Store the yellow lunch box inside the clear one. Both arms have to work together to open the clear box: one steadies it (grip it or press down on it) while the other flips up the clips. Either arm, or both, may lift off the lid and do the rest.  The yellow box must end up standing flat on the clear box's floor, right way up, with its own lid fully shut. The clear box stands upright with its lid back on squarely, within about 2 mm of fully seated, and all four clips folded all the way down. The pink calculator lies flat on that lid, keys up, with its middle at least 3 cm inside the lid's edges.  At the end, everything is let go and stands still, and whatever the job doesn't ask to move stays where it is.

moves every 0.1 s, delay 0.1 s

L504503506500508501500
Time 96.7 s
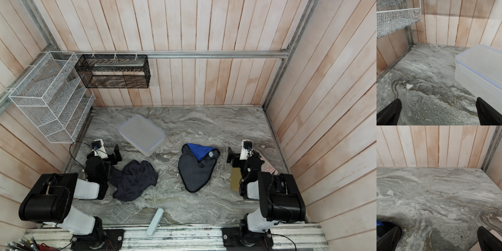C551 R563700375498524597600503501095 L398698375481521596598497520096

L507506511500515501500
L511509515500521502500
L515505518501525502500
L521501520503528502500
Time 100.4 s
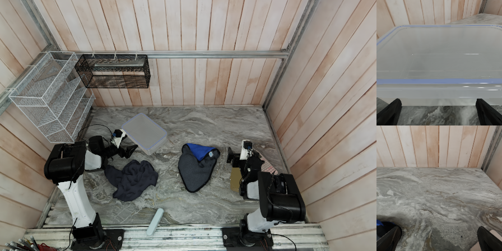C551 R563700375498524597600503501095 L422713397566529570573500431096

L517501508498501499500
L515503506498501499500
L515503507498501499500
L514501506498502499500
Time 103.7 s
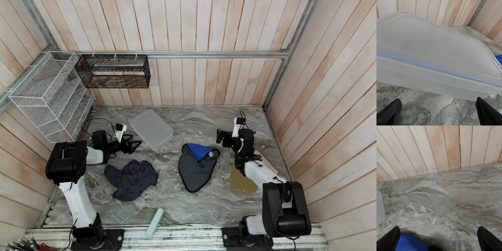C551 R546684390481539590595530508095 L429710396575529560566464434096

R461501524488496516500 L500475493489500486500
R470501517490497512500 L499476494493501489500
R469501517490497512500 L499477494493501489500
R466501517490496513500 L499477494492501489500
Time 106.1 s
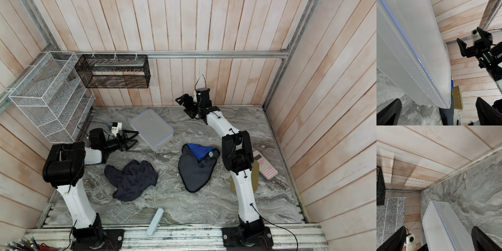C551 R487682434432543560549587494079 L432700393584517552528405486096

R469509498489496510500 L505497492491502490500
R474507497490497509500 L505499492492502492500
R477505498491497508500 L504498493493502493500
R476503500493497508500 L503498492493502493500
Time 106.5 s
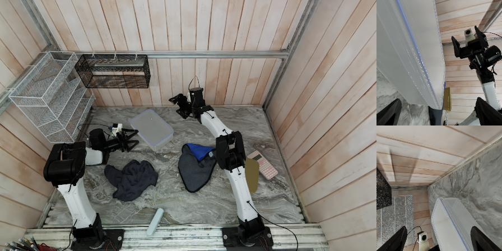C551 R478684435426540554540591487078 L433699393584514552519402496096

R476506498494497506500 L503499492494502494500
R479508496493497505500 L503500492495502495500
R481508496494497504500 L503501492495502496500
R483506497495497504500 L503501492496502496500
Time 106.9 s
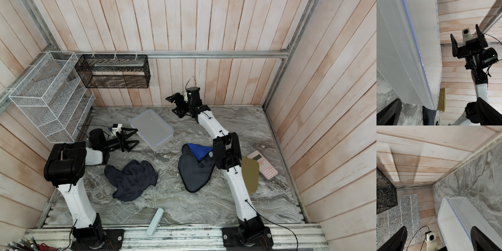C551 R473684436423538552534593484078 L433698393585513552514401502096

R484506497495497504500 L503502492496502496500
R484507497496497504500 L503502492497502496500
R486507496496497503500 L503502492497502497500
R488507496497498501500 L503501492498502498500
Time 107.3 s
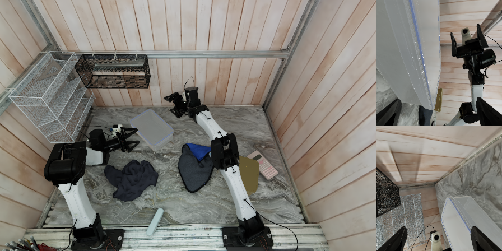C551 R470684437421536550531593482078 L433698393585512552510401506096

R490505496498498501500 L503501493
R492504496 L503501493
R493505496 L502501493
R493505496 L502500494
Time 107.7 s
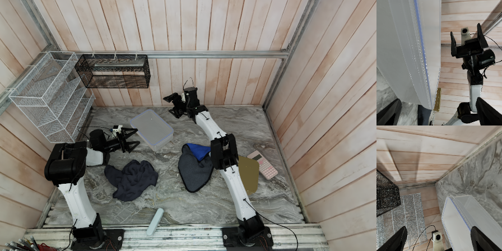C551 R469684436421536550530593480078 L434699392585512552509401508096

R493505497 L501499496
R495504498 L501498497
R498503499 L500498499
hold
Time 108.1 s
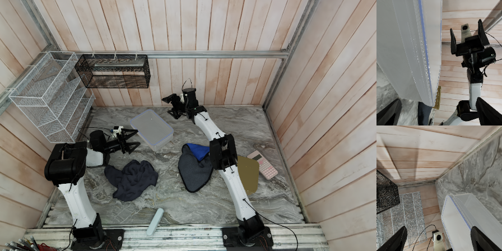C551 R467686435420536548530593480078 L434699391586512550509401508096

hold
L499498500
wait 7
R489495493 L501497505502499501500
R476491485502501499500 L502495510503498501500
R470489482 L501494513503497501500
R462484476503500499500 L503494515503497501500
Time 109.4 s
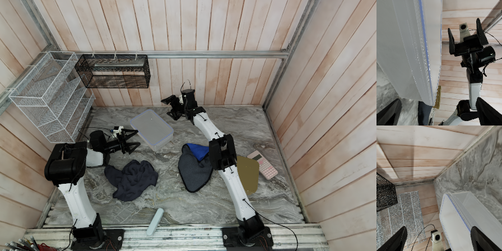C551 R464689434420538547531592478078 L434699391586511550509401508096

R460472475505500500500 L503495515502497501500
R466470478505501501500 L503498514501497501500
R468474480504501501500 L504500513
R470478481504501500500 L504502513
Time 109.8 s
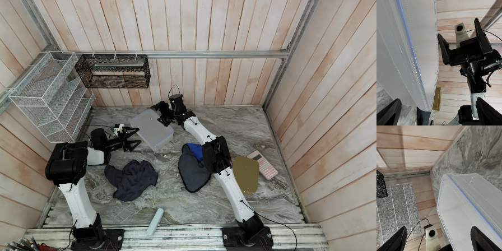C551 R451691425419541543534591478078 L436697393586511551510401505096

R472481484503501500500 L504504513
R481481490503502500500 L502505512498497500500
R485485493503501501500 L502508510497498499500
R489495495503501501500 L503511509496498499500
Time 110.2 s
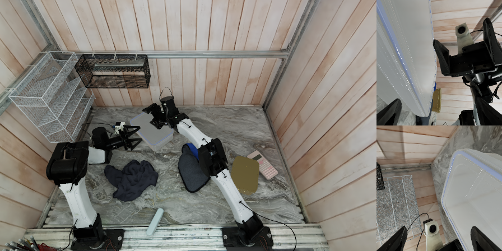C551 R442689419419541541535591479078 L437695394585510551510401503096

R490501495 L504512508496499499500
R490503495502500501500 L504510508496499499500
R491501496 L503508508497498499500
R492498498503499502500 L503508508497498499500
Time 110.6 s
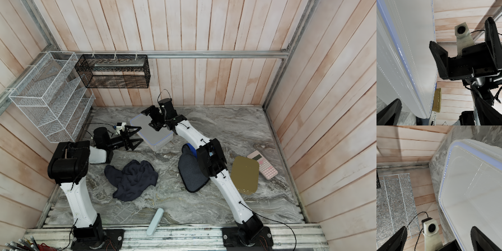C551 R441691417419542541536591478078 L438697395586510550510401504096

R495502499503499502500 L503509508496498499500
R495505499 L503509508496498499500
R496508499 L502509509497498499500
R496507498501499501500 L502510509497498499500
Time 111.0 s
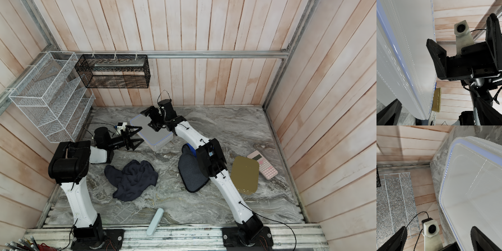C551 R440692417418540541535592480078 L439697395586510549510401504096

R496507497 L501509509497498499500
R497507497 L501508508497498499500
R497508497 L501507508497498499500
R497507497 L500507508497498500500
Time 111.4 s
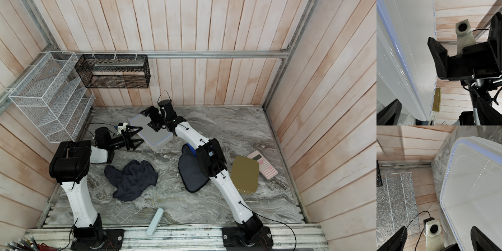C551 R440692417418539541534592481078 L440697395586510549509401505096

R497507497 L500506506
R497507497 L500505504
R498507497 L500504502
R498507497 L500503501
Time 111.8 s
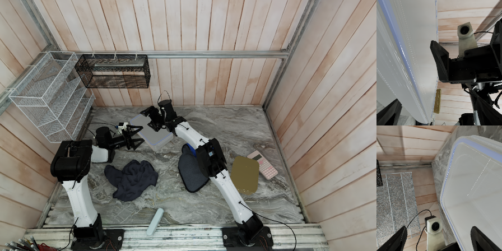C551 R439692417417538541534592482078 L440698396586511550509401506096

R498507497
R499507497
R499507497
R499507497
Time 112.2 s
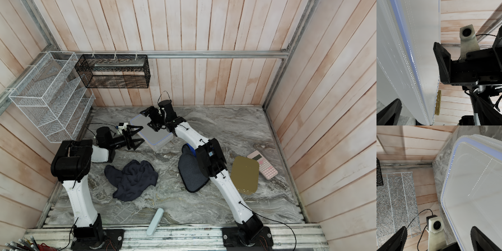C551 R439692417417538541533593482078 L440699397585512551509401507096

R499507497
R500507498
R500507498
R501507499
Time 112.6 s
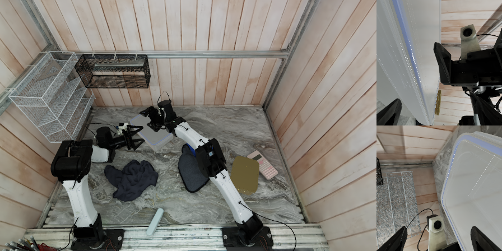C551 R439692417417538541533593483078 L440699397585512551509401508096

R501506499
R501506499
R501506499
R501506499
R501506499
R500505499
R500504499
R501504499
R500504499
R500504499
R500504499
R500504499
R500504499
R500504499
R500503499
R500503499
R500506499 L500499500501500499484
R500508499 L500500500501500500484
R500508499 L500499500501500500460
R501508499 L500500501500500500460
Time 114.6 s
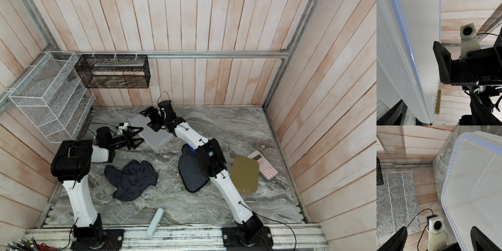C551 R439692417417537541533593483078 L440699397586512550509401508075

R501509499 L500499501501500500472
R501510499 L500491501505500500492
R501509499 L500487502506500500500
R501509499 L500487502506500500500
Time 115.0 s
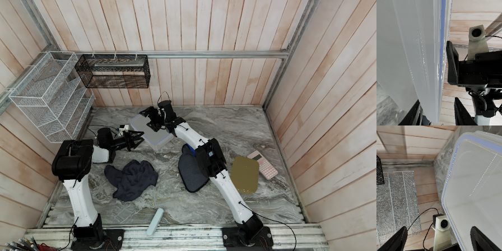C551 R438692417416536541532593483077 L440702396585514550509401513041

R501509499 L501488502506501500500
R502509499 L501488502505501500500
R502510499 L495487496505501500500
R502510499498500497500 L489486490504500500500
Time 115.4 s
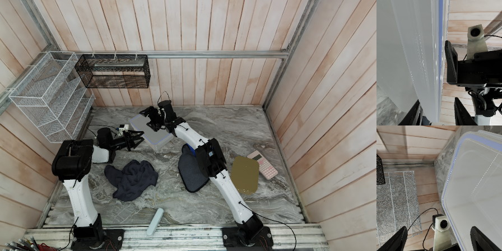C551 R438691417416536541532593484077 L440702396585514550509401511041

R502511499498500497500 L485484484504501500500
R503510500498500497500 L480482480503501500500
R505510502 L479482478504502500500
R505510502499501497500 L479484478503503500500
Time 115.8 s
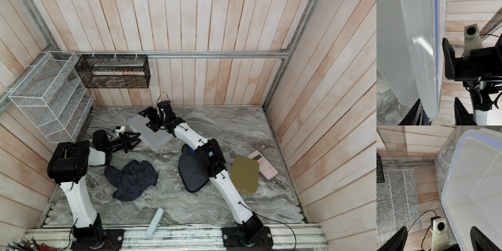C551 R437692416416536540532593483077 L435699392585512551509401509041

R505508503 L474496493500501500532
R505508503 L468515506493499499532
R505507503 L469528514488497498518
R505507503 L470532523486495497510
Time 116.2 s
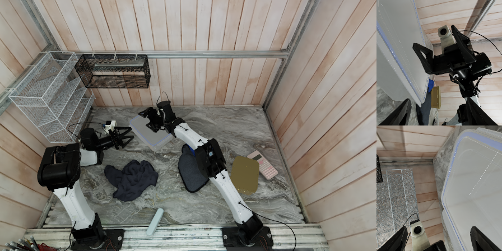C551 R437692416416537540533593483077 L427689392585505552511401493071

R505507503 L473537527484493496509
R505507503 L475537529483492495505
R505507503 L473535532482490494509
R505507503 L470534535482489494509
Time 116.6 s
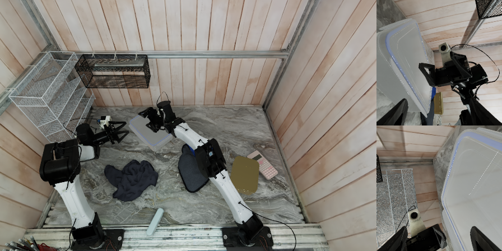C551 R437692416416537540533593484077 L419689401583504555511401490082

R505507503 L470534535483488494505
R505507503 L472536538482490493507
R505507503 L476540541481492493507
R505507503 L481540536481493493500
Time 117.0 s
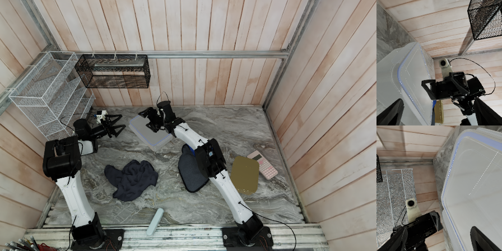C551 R437692416416537540533593484077 L413688411581502559511401488093

R504507503 L489543536480498493500
R505507503 L496545534480502493500
R505507503 L500546535480504493500
R505507503 L505548527479506493500
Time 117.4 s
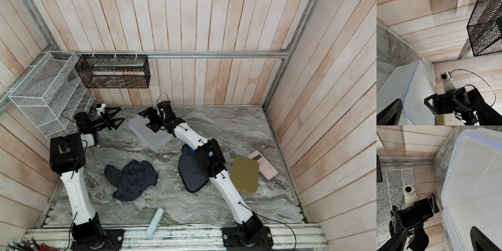C551 R437692416416537540533593484077 L409687424581500559510402486094

R505507503 L509548520478506494500
R505507503 L511546516478506494500
R505507503 L509545513478505494500
R505507503 L507546510479504495500
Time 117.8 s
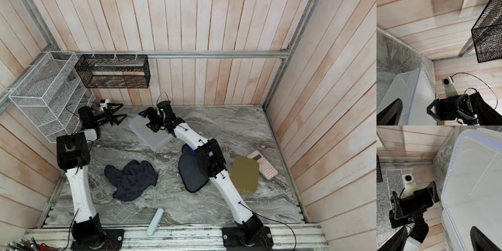C551 R437692416416537540533593484077 L411689431585500553509401486094

R505507504 L505547509479503495500
R505507503 L505547508479502495500
R505507503 L505546509480502495500
R505507504 L505545509481502495500
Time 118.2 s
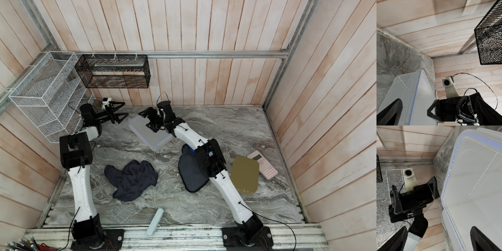C551 R437692416416537540533593484077 L412689434587501549508401487094

R505507503 L504545507481501495500
R505507504 L503544504480500495500
R505507503 L502544502479499495500
R505507504 L502542503480499495500
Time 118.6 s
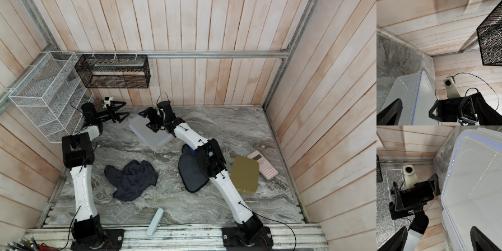C551 R437692416416537540533593484077 L413690435589501546508401486094

R505507503 L502541503481499495500
R505507503 L502541503481499496500
R505507503 L501539502482499496500
R505507503 L501529501485498496500
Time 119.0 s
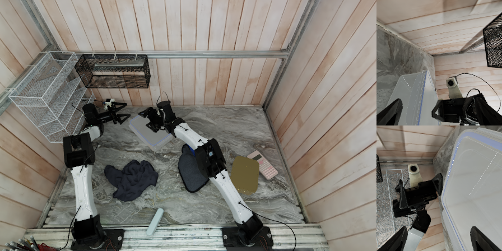C551 R437692416416537540533593484077 L413695435589502546506401492094

R505507504 L499516501490498498500
R505507504 L499506501493498499500
R505507503 L499503500495499499500
R505507503
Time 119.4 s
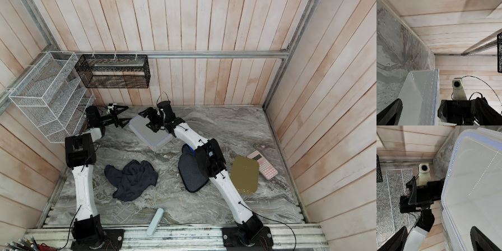C551 R437692416416537540533593484077 L414701435589505546504400503094

R505507503 L499498500
R505507503 L500497500
R505507503 L500497500
R505508503 L500497500
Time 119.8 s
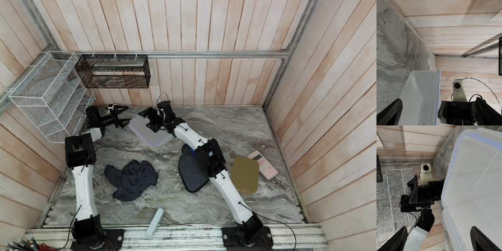C551 R437692416416537540533593484077 L414702435588506546504400505094

R505507504 L500497500
R505507503 L500496500
R505507503 L500497500
R505508503 L500497500
R505508503 L508494495501503500500
R505507504 L515491492502506500500
R505507503 L516491491502506500500
R505507503 L519488490502508500500
R505507503 L518487490503508500500
R504507503 L516485490503508499500
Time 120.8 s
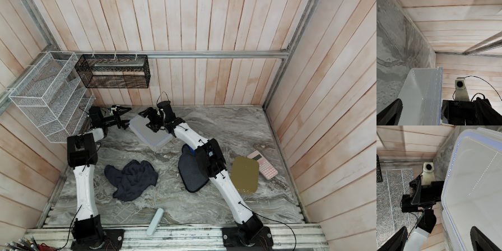C551 R437692416416537540533593484077 L418703434590506543504400506094

R505507503 L511486492502507499500
R505507503 L510486492502507499500
R505507503 L509488493501506499500
R505507504 L510488493501506499500
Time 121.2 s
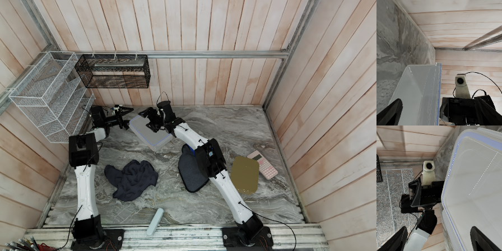C551 R437692416416537540533593484077 L421703433592505539504400504094

R505507503 L512488493501506499500
R505507503 L512489493501507499500
R505507504 L510489494501506499500
R505507503 L507490495500505499500
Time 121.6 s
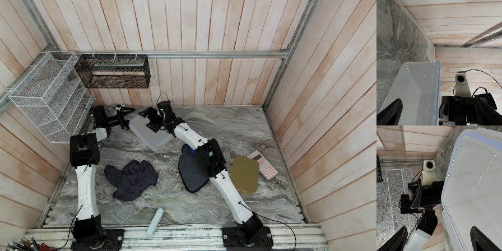C551 R437692416416537540533593484077 L424702432593504535503400504094

R505507503 L504490496500504500500
R505507503 L503490496500504499500
R505507503 L503490496500504499500
R505507503 L503489496500503499500
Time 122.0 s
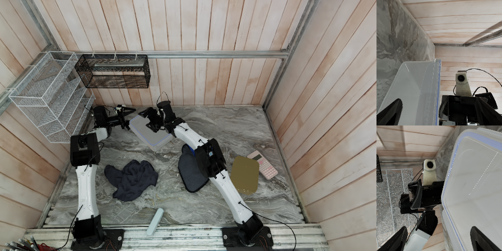C551 R437692416416537540533593484077 L425702431594504535503400504094

R505507504 L503490496500503499500
R505507503 L503490496501503499500
R505507503 L503490496501503500500
R505507503 L503491496500503500500
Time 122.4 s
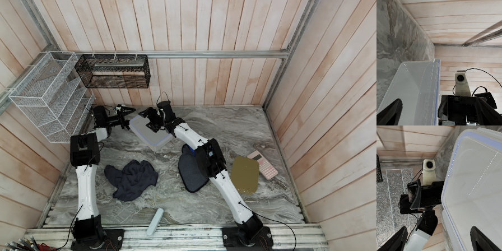C551 R437692416416537540533593484077 L425702431594504535503400503094

R505507503 L503492497500503500500
R505507504 L503493497500503500500
R505508504 L503495497
R505507504 L503498497
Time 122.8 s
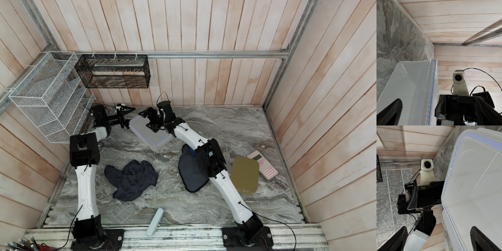C551 R437692416416537540533593484077 L425700431594504534503400503094

R505507504 L503500497
R505507504 L503500497
R505507504 L503501498
R505507504 L503501498
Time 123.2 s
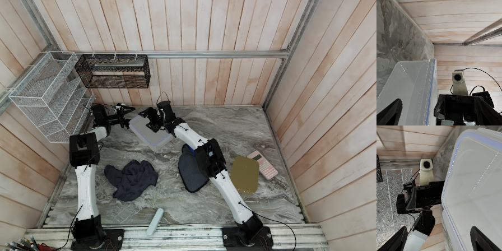C551 R437692416416537540533593484077 L425700431594504534503400503094

R505507504 L503501498
R505507504 L502500498
R505507504 L502501498
R505507504 L502501498
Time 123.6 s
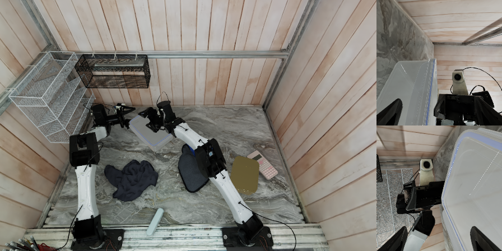C551 R437692416416537540533593484077 L425700431594504533503400503094

R505507504 L502501499
R505507504 L502501499
R505507504
R505507504
R505507504
R505507504
R505508504 L501501500500500500486
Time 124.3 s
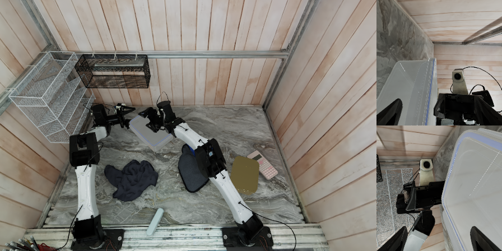C551 R437692416416537540533593484077 L425700431594504533503400503094

R505508504 L501501500500500500486
R505508504 L501501500500500500460
R505508504 L501501501500499500460
R505509504 L500500502500499500471
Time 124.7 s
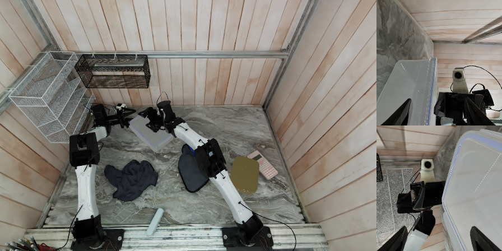C551 R437691416416536540533593484077 L425700430595504531503400505058

R505513504498502498500 L499497503503498500490
R505514504498502498500 L498496504504498501500
R505515504497502498500 L498496504505498501500
R506515504497502498500 L498497504505498501500
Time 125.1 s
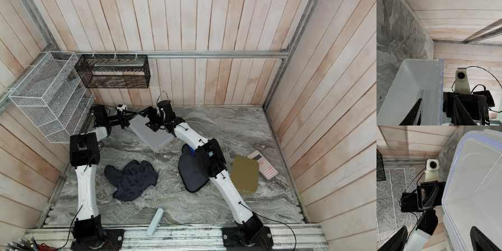C551 R437690416415535540532594485077 L426701430595504531502400507040

R505515504497502498500 L498497504504499501500
R506516504497502497500 L490496507503495501500
R506516504497502497500 L481495511503492501500
R506516504497502497500 L474494513502489502500
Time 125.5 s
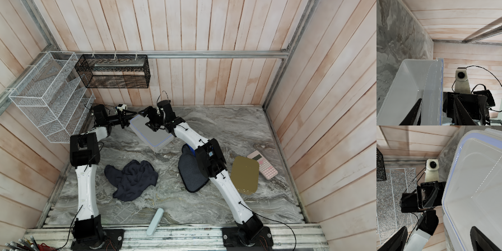C551 R437690416415535540532594486077 L426700430595504531502400505039

R506517504497502497500 L469494516502487502500
R506517503497502497500 L465493517502485502500
R505513503497502497500 L463493518502484502500
R505511503497502497500 L461493519502484502500
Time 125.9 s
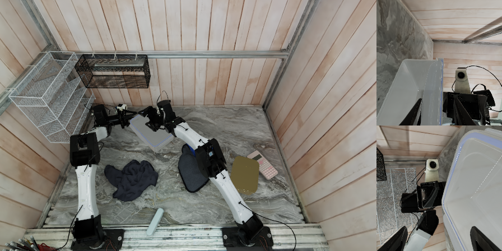C551 R437690416415535540532594486077 L426700430595504531502400505039

R504509502497502498500 L459493519502483502500
R503506502497501498500 L458493518502483502500
R503502503 L461493517501485502500
R502493505 L466494515500486501500
